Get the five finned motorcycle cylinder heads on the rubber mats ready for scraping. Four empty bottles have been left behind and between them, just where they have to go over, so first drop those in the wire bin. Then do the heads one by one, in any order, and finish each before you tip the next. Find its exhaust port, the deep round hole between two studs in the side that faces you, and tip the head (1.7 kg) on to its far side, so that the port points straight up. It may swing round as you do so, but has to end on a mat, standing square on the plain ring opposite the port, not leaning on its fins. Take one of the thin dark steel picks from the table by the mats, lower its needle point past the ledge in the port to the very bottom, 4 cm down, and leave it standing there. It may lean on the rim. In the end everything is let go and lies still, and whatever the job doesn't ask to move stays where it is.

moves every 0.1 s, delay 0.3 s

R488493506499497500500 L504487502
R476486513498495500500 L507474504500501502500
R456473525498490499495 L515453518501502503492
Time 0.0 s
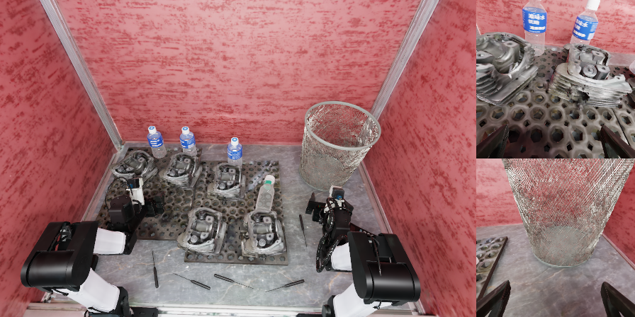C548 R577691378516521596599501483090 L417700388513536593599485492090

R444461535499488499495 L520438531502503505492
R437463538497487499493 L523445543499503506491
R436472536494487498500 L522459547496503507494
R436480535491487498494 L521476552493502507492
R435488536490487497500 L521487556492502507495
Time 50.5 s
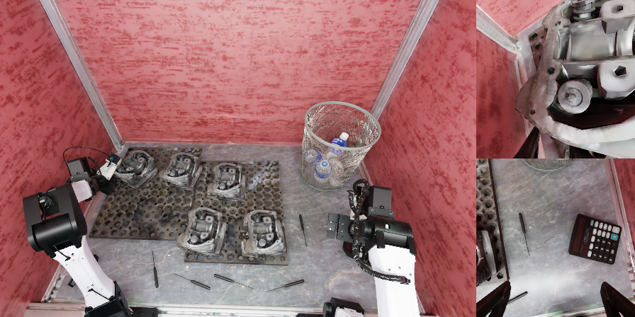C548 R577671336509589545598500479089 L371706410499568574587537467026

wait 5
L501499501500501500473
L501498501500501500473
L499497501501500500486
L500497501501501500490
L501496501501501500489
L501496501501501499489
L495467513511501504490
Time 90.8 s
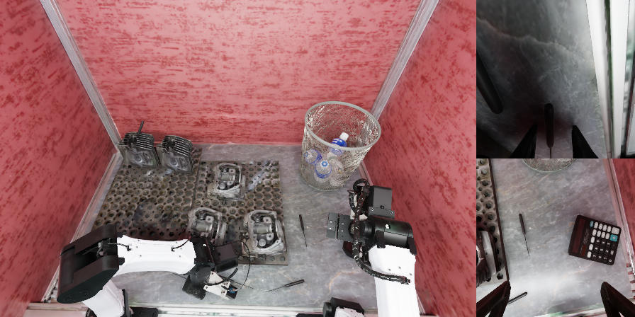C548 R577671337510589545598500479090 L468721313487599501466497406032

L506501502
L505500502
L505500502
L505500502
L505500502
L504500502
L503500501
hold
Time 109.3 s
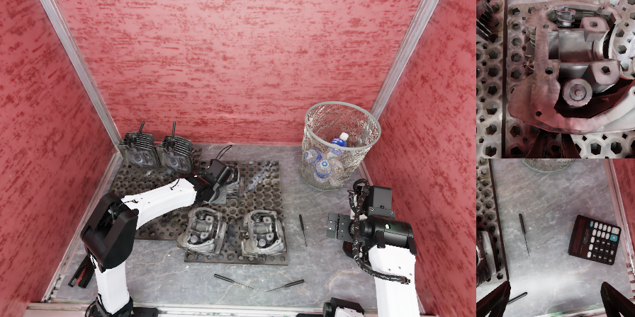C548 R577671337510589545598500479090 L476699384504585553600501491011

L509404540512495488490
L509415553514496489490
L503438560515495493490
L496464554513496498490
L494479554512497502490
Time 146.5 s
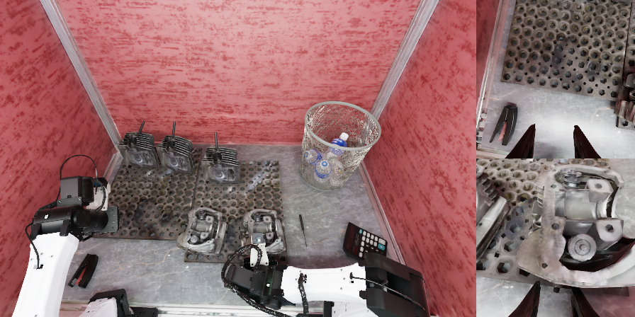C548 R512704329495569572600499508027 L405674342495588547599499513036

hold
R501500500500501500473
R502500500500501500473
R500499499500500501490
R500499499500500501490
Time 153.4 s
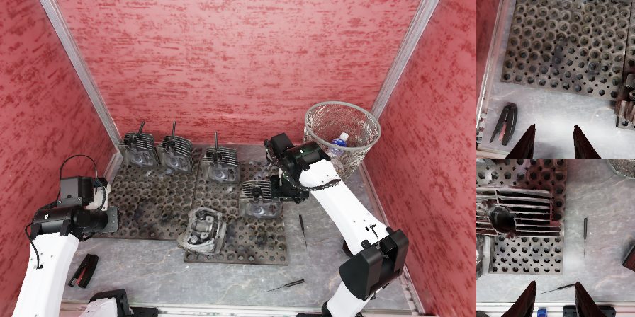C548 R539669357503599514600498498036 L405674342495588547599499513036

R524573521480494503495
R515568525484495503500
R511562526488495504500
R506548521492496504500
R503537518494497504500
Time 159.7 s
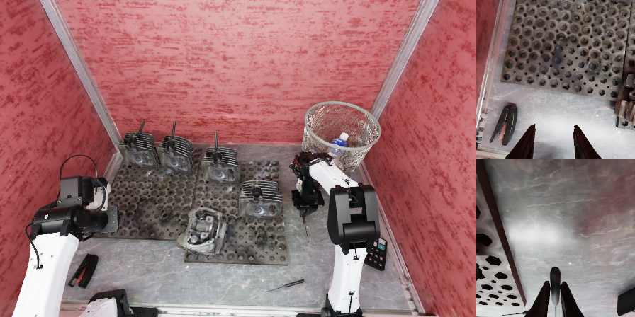C548 R556703369498599485600502502008 L405674342495588547599499513036

R459415507521484512493
R458414507523483513493
R456412507525483513493
R456420507524483513493
R458428508523484512493
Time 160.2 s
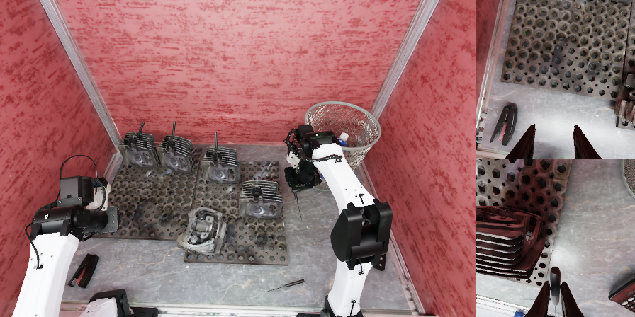C548 R543674375487599510598511519008 L405674342495588547599499513036

R465445508519486510493
R470460509515488508493
R480476507510491505493
R486483505507494504493
R490483502507495503493
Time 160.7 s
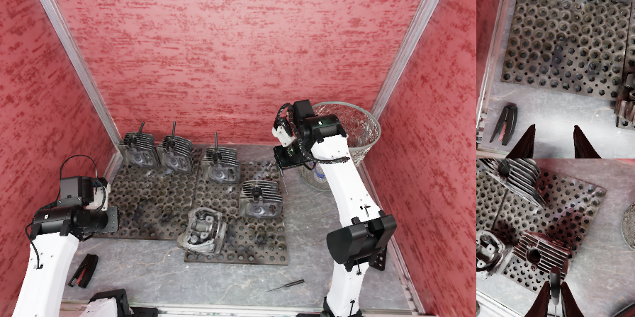C548 R529650380472591532591515539008 L405674342495588547599499513036

R491481501507496503493
R492480501507496503493
R492480501507496503493
R493484500506497503493
R495491500504498502493
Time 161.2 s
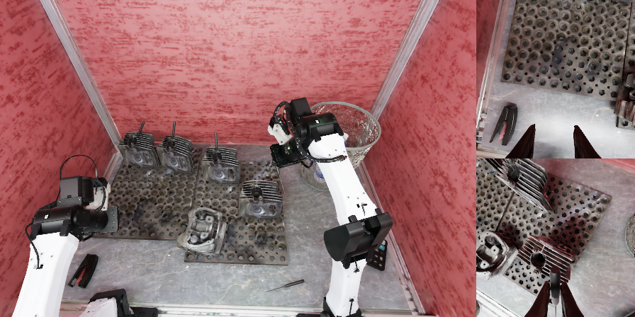C548 R527650381470590532590515542008 L405674342495588547599499513036

R498494500
R500495499
R501496499
R501496498
R502497498
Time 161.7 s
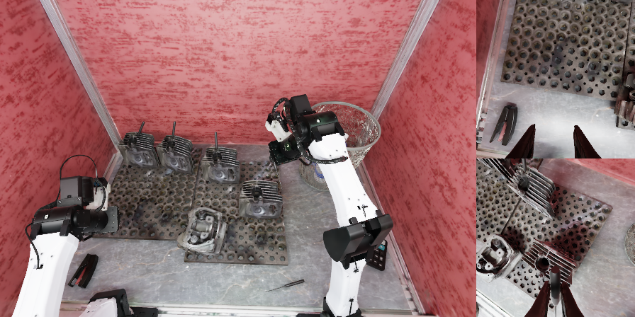C548 R525646382467587535588515545008 L405674342495588547599499513036

R502497497
R501498498
hold
hold
hold
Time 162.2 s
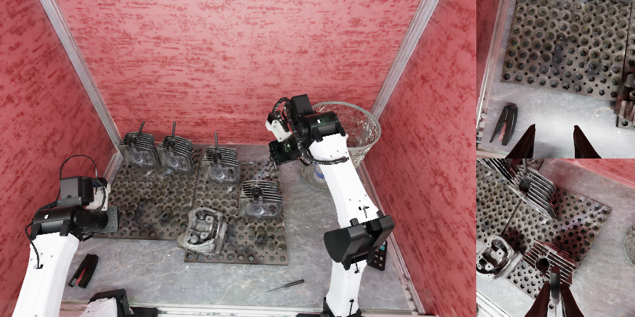C548 R525645381466587537588515546008 L405674342495588547599499513036

hold
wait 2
R496501501504501503493
R492502502509502505493
R485500503518503510493
R478492509527504515493
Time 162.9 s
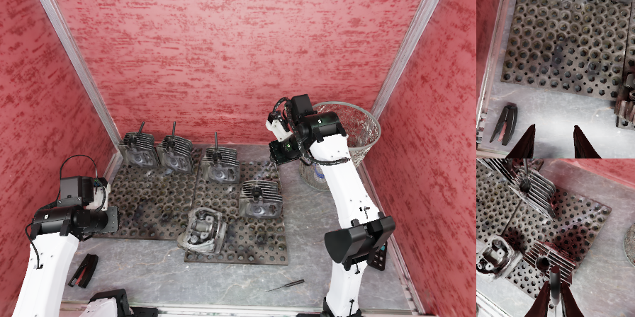C548 R525646381466587537588515546008 L405674342495588547599499513036

R475486516534505518493
R473480524538507520493
R475479528536507519493
R477478528534508518493
R484477525528507515493
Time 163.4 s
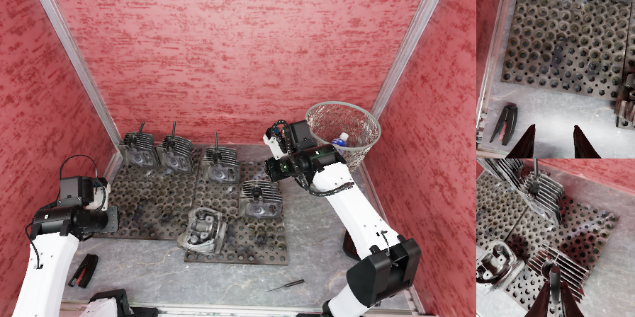C548 R520653376459576551587515548008 L405674342495588547599499513036

R489478520523506513493
R493481516517505510493
R494486511512504508493
R497493507508503505493
R499497504506503504493
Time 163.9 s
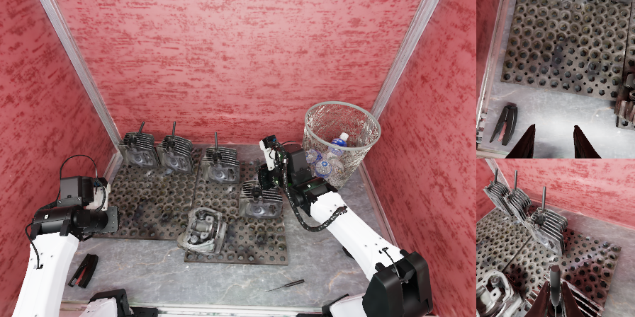C548 R514655380452552571587513548008 L405674342495588547599499513036

R500503502505503503493
R500506500504503503493
R500509500504503503493
R500510500504503503493
R500510500504503503493
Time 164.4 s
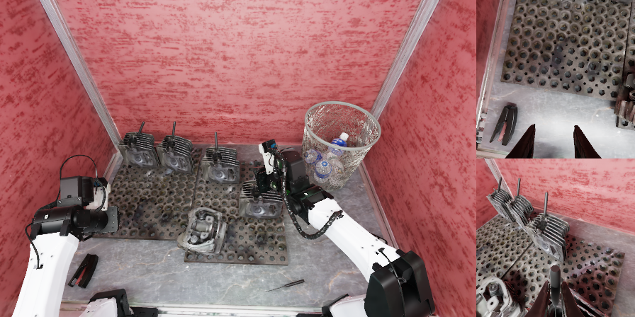C548 R512658380451546574586514549008 L405674342495588547599499513036

R500516500502503501493
R500518500
R499513501
R499508501
R499506501
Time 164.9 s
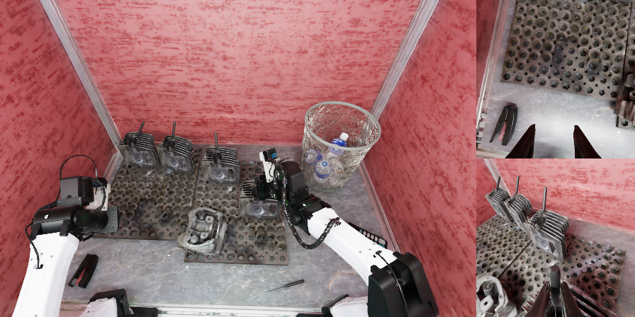C548 R513663379452543577587513548008 L405674342495588547599499513036

R499505502
R499505502
R499505502
R499504502
R499504502
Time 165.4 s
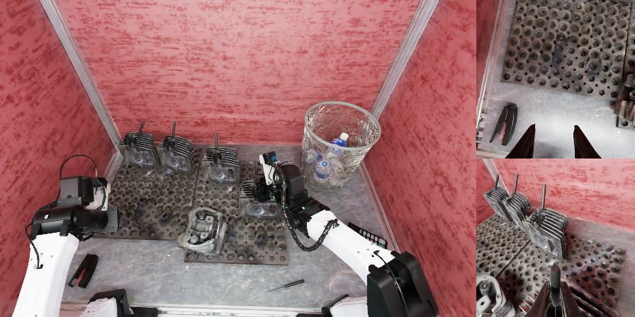C548 R513665379452542577587512547008 L405674342495588547599499513036

R499504502
R499504501
R499504501
R500502501
hold
hold
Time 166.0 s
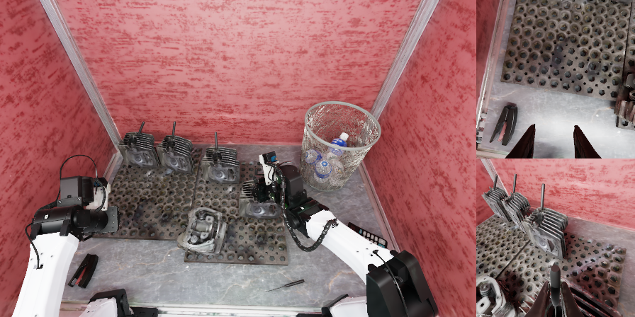C548 R512665379453542577588513546008 L405674342495588547599499513036

hold
hold
R500500500500499500540
R500500500500499500540
R500500500500499500536
R501500500500500500510
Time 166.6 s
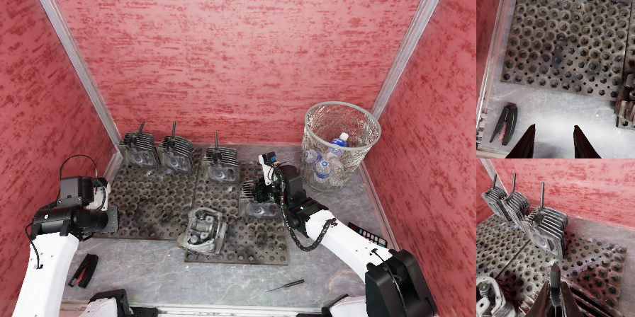C548 R512666379453543577588514546019 L405674342495588547599499513036

R501500501500500500505
hold
hold
hold
R504495494 L510491502499501501500
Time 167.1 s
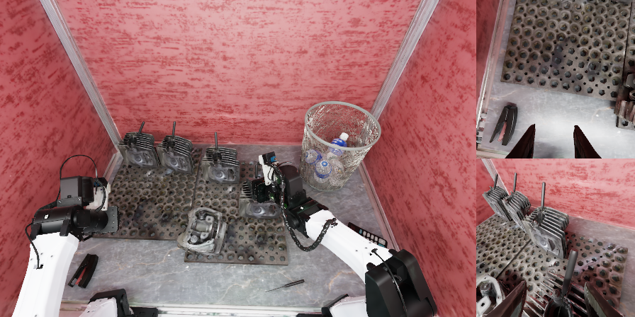C548 R512666379452543577587514547055 L405674342495588547599499513036

R508491488 L520483504499502502500
R515483477 L541479504499505504500
R521475468 L553480502501505505500
R539480463495506498500 L558497493503504506494
R554494460488512495500 L554510488506500506494
R569514458480518491500 L547524482511498505494
R576527455473522489500 L543531480515497502500
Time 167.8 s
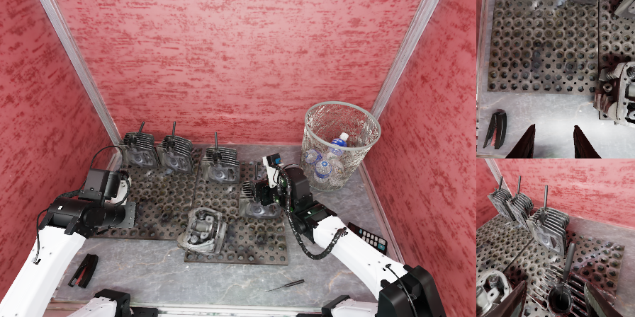C548 R516660373452541577587514547055 L422668344500588548600502498035

R581533453470525489500 L537536481519497498500
R583530451469526489500 L535537484521498493500
R583524449470526489500 L527536488520497490500
R581521447471525489500 L523533491518497489500
R571519449473522490500 L518523497516496488500
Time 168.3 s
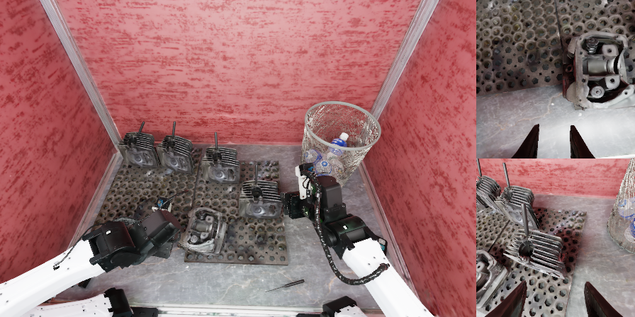C548 R541662359473561575596515522055 L445681332503583556598509482028

R562518450475518491500 L515517499513497489500
R546513458480512492500 L508507503510496492500
R535508466484508494500 L504500504507496495500
R518504477489502495500 L501496505505496497500
R507500485493499497500 L498498504504498499500
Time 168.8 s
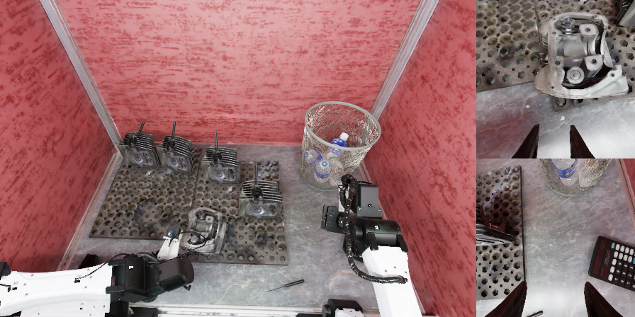C548 R573670342505584554598507481055 L454696326513573567598502479028

R502497490497498498500 L497499503504498501500
R501495492 L497499503503499501500
R501494494 L496500502503499502500
R501494494 L497501501
R501495495 L498501500
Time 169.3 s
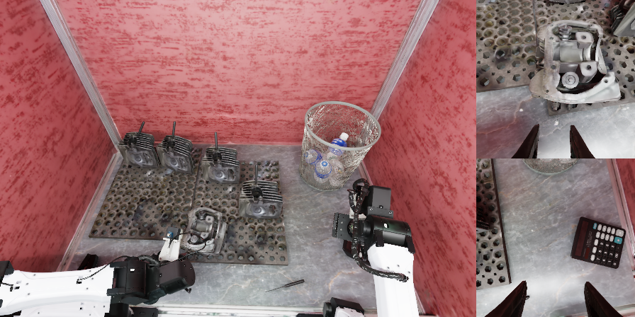C548 R577672338508588546598503479055 L455695327515570570598498481028

R501496496
R501498497
R501499499
hold
hold
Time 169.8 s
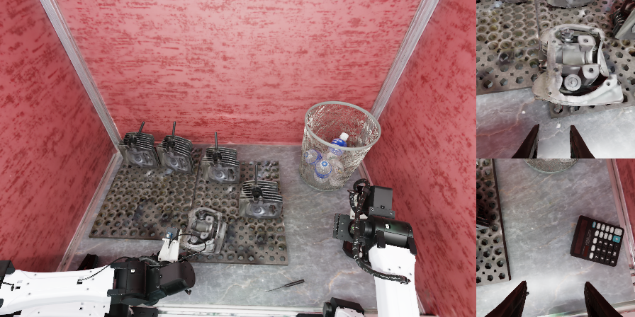C548 R577671337508589546598502480055 L454695328513568572598500482028

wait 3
L500508501
L501516503
L503524506
L507526508
L510520509500500496500
L513515508500500495500
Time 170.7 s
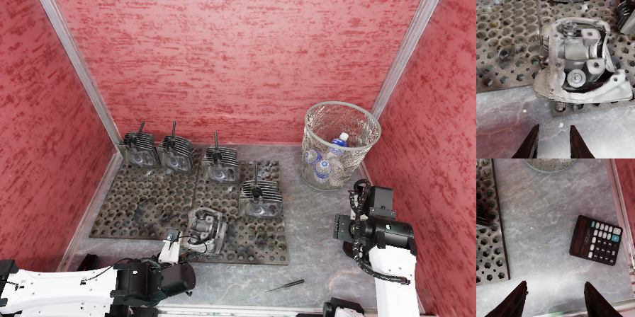C548 R577671336508589546598502479055 L453699328512569571598502482028

L514505508500501494500
L512501507500501495500
L509498508500501496500
L508499509499501497500
L506499509499502498500
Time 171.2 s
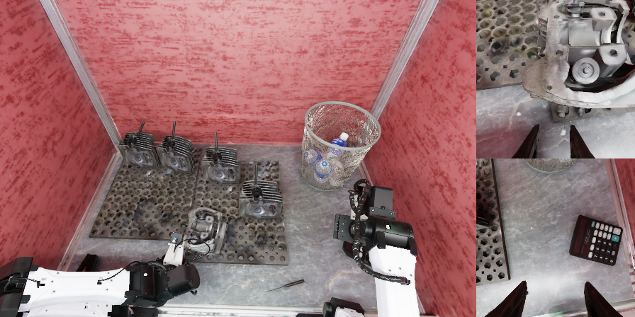C548 R577671336508589546598502479055 L454707330510569572599503483028

L507499508499502498500
L507499506499503498500
L507499505499502498500
L506499504499502498500
L506499502499502498500
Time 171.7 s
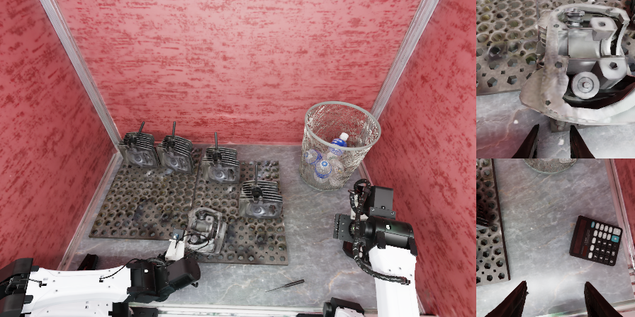C548 R577671337508588546598502479055 L455707333510568572599502484028

L505499502499502498500
L505499502499501497500
L505499502499501497500
L504499501
L503499500
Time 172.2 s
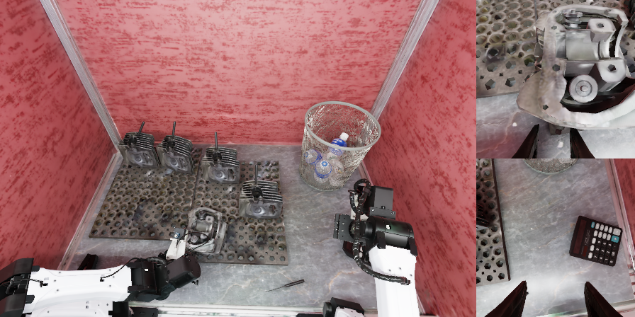C548 R577671337508588546598502479055 L455707334511569572599502483028

L502499500
hold
hold
hold
hold
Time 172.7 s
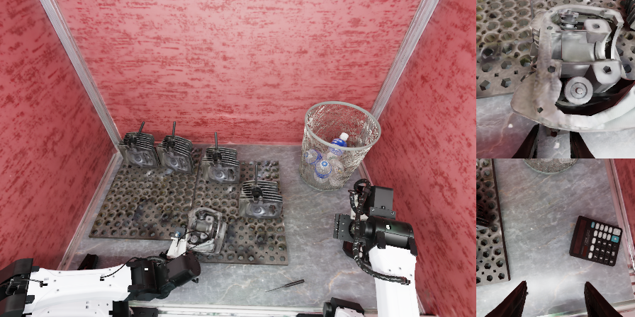C548 R577671337508588546598502479055 L456707334513569571598500482028

hold
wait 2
L500499500500500500472
L499499500500500501472
L499499500500500501490
L499499501500500501490
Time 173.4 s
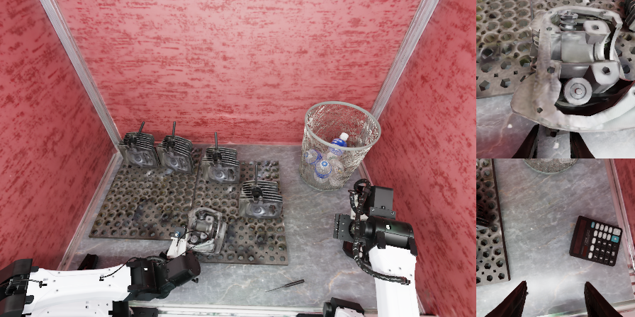C548 R577671337508588546598502479055 L456707334513569571598500482019

L499499500500500501490
L500498500
L506486507505498496490
L512474513510497491490
L515462517512496488490
L518451520514495485490
L518442523515495485490
L518434526515494484490
L518426530516494484490
L518419534518493483490
L518417537519493483490
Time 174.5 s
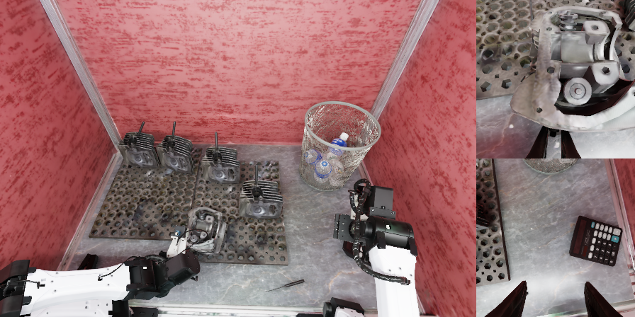C548 R577671337508588546598502479055 L456705334513570570598501481011

L517418538519493483490
L516420542518493484490
L516420545517494485490
L517423553509495488490
L519426559500496490490
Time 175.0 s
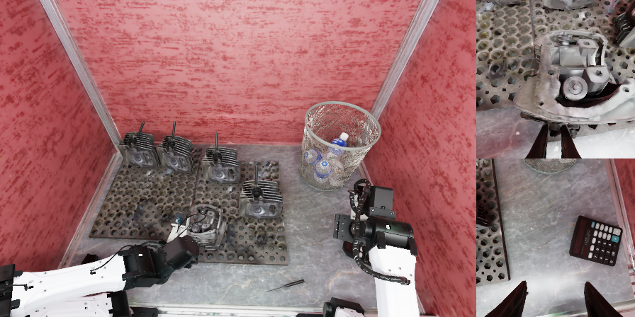C548 R577671337508588546598502479055 L457696339514571569598500481011

L518438561491497494490
L516453558485500498490
L512469551483502500490
L508481546481503502490
L505490542487503502490
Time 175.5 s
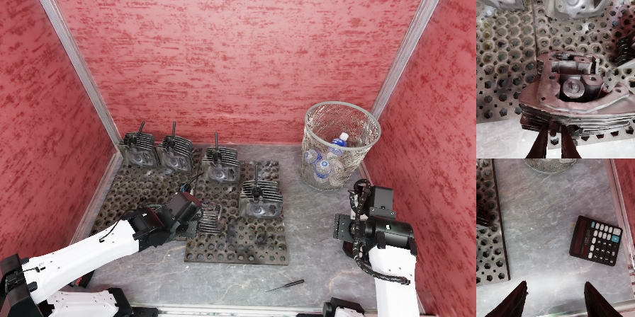C548 R577671337508588546598502479055 L460684352510584554599498485011

L503496539493503502490
L500503535497503502490
L499509536497502502490
L499512537498501502490
L499515537498500503490
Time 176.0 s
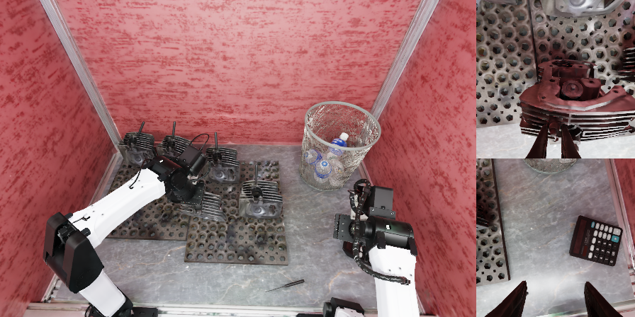C548 R577671337508588546598502479055 L461680367507595530599498484011

L499517533499500503490
L500519528499501503490
L500519521500501503490
L500519516499501504490
L499510507500500503525
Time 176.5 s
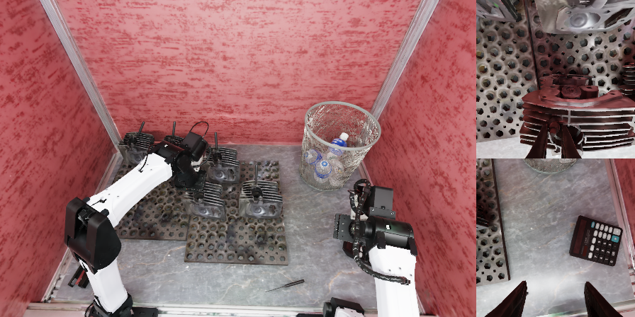C548 R577671337508588546598502479055 L462681377508596528599497483011

L498502501501500503525
L498496500502499502519
L499491498503500501500
L499481493505500500500
L499472487507500500500
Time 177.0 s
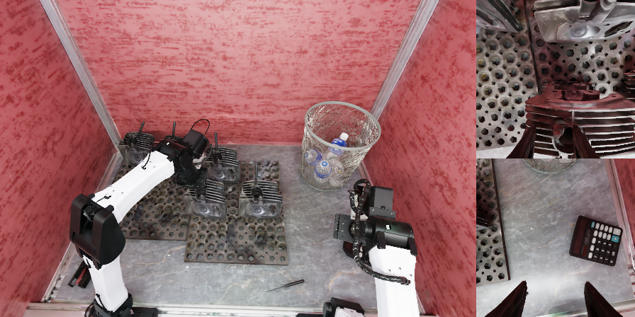C548 R577671337508588546598502479055 L462681381507595530598498482035

L498470482507500499500
L499474479506500499500
L501488484
L502498490
L503503495
